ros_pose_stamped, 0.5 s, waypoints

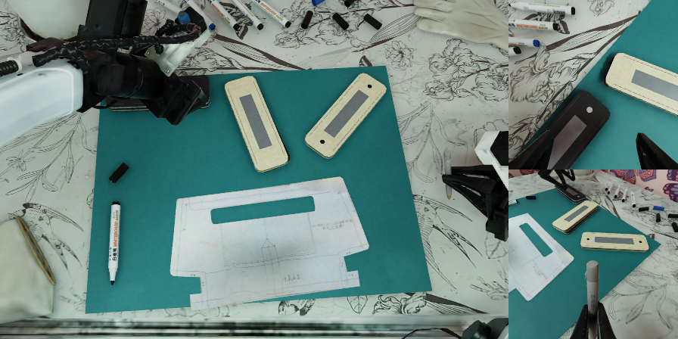R 248 -319 108, 57 68 -47, 77 -64 1, 8. L 445 57 74, 38 -47 -79, -78 -63 0, 77. Camera 23 -24 712, 39 -3 -92, -7 -100 0
right_pose: {position: {x: 0.2482, y: -0.3186, z: 0.1081}, orientation: {x: -0.775, y: -0.365, z: -0.469, w: 0.215}}
right_gripper: {position: 0.0076}
left_pose: {position: {x: 0.4450, y: 0.0570, z: 0.0739}, orientation: {x: 0.855, y: -0.406, z: 0.289, w: 0.139}}
left_gripper: {position: 0.0773}

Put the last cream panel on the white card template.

right_gripper: {position: 0.0000}
left_pose: {position: {x: 0.4124, y: 0.0139, z: 0.0648}, orientation: {x: 0.952, y: -0.036, z: 0.302, w: 0.033}}
left_gripper: {position: 0.0781}
